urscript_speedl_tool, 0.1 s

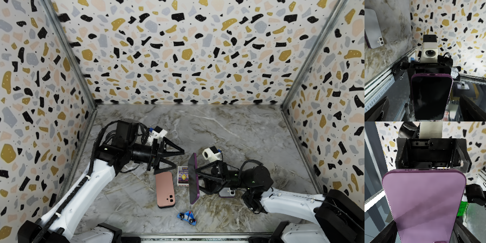R 52 596 284, -97 -25 -7, -25 97 -1, 71. L -12 591 345, 96 26 -2, 26 -96 2, 88. Camera 889, 1 76 65, 100 -1 0

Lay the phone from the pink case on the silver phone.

speedl(in_tool([0.000, 0.000, 0.000, 0.00, 0.00, 0.00]), a=5) # right
rq_move(110) # right
speedl(in_tool([0.000, 0.000, 0.000, 0.00, 0.00, 0.00]), a=5) # left
rq_move(11) # left
